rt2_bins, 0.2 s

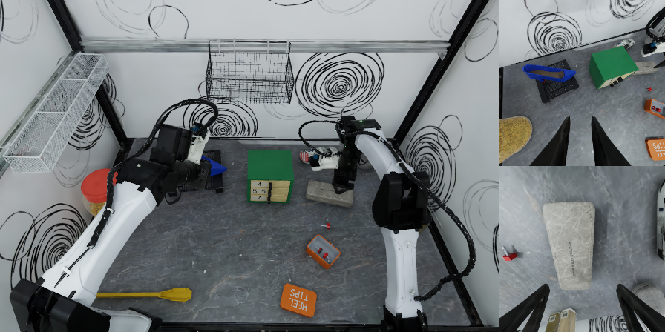R 475 -261 83, 3 0 -100, 97 -26 3, 92. L 356 177 285, 66 -24 -71, -34 -94 0, 30. Camera -117 58 861, 64 -1 -76, 0 -100 1

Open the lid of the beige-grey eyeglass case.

0 128 128 128 128 128 128 0 128 128 128 128 128 128 172
